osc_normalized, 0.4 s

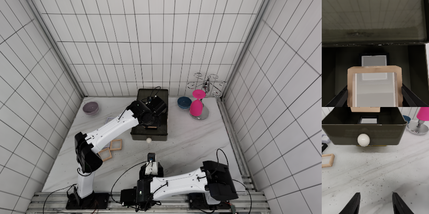R 127 -24 176, 85 -3 -52, -4 -100 0, 50. L 346 -6 229, 50 -2 -87, -5 -100 0, 69. Camera -127 -62 902, 65 0 -76, 0 -100 0

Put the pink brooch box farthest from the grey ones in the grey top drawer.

[0.000, 0.000, 0.000, 0.000, 0.000, 0.000, -0.09, 0.055, 0.009, -0.201, 0.022, 0.021, 0.001, -0.25]
